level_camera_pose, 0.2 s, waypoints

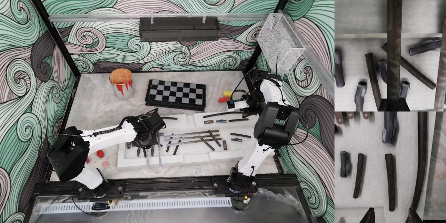R 393 792 516, -10 99 1, -6 -1 100, 36. L -88 844 382, 3 96 27, 100 -5 7, 11. Camera 918, 1 83 55, 100 -1 0
R598698379490599501494499600036 L478711345503596527600495507011

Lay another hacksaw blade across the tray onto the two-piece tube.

R599698379492600500492500600036 L476712347498596528600500508000
